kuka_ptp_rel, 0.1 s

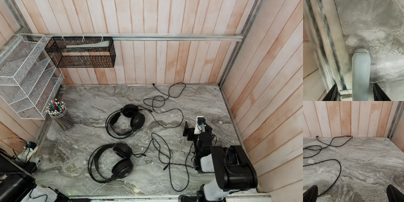R joints 1 89 10 68 3 0, 361 -312 107, 98 -5 -20, -5 -100 1, 94. L joints 59 85 44 -37 12 72, 169 522 29, 28 6 -96, -22 -97 -13, 51. Camera -115 -65 889, 63 -2 -78, -2 -100 1

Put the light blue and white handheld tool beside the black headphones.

L: PTP_REL {A1 0.01, A2 -0.02, A3 0.08, A4 -0.11, A5 0.00, A6 -0.02}
L: GRIP(50.0)
